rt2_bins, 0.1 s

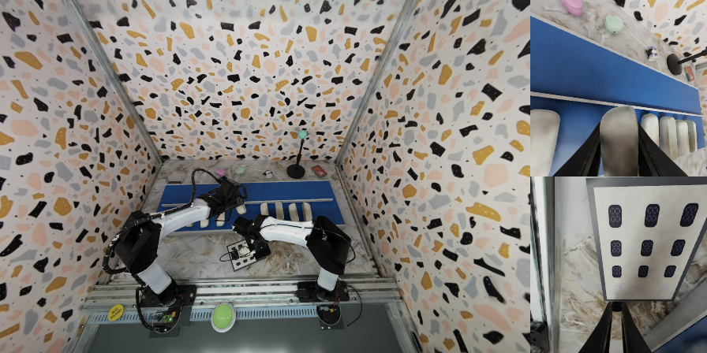R 148 -48 41, 0 -1 -100, 94 35 -1, 11. L 371 55 123, 63 -24 -74, 16 -89 43, 36. Camera -139 -40 873, 66 -4 -75, -3 -100 3

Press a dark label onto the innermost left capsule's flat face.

0 142 116 142 129 134 95 239 127 128 131 117 117 134 203
